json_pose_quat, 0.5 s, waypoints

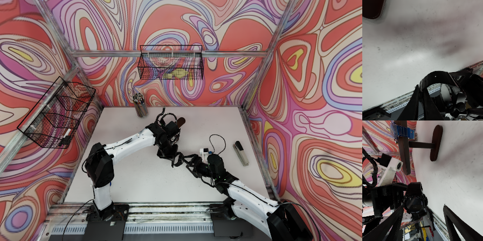R 209 -87 135, 48 80 -35, -20 -29 -94, 74. L 236 -16 127, -11 -29 -95, -15 -94 30, 6. Camera -125 -61 899, 63 0 -78, -1 -100 0
{"right": {"position": [0.209, -0.087, 0.135], "rotation": [0.550, -0.791, 0.225, -0.146], "gripper": 0.074}, "left": {"position": [0.236, -0.016, 0.127], "rotation": [0.150, 0.984, -0.084, -0.045], "gripper": 0.006}}

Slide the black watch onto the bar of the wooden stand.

{"right": {"position": [0.216, -0.075, 0.144], "rotation": [0.566, -0.781, 0.214, -0.154]}, "left": {"position": [0.234, -0.017, 0.127], "rotation": [0.154, 0.983, -0.091, -0.046], "gripper": 0.000}}
